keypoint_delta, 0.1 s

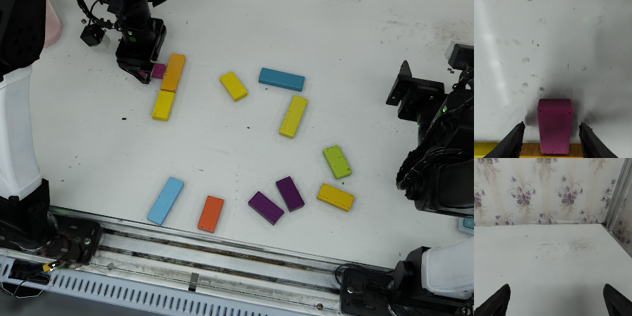R 329 589 443, 21 18 96, 98 0 -21, 91. L -181 701 541, 0 100 -2, 19 2 98, 54. Camera 720, 0 90 43, 100 0 0

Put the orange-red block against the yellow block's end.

R500500500 L502468494517499504485501504
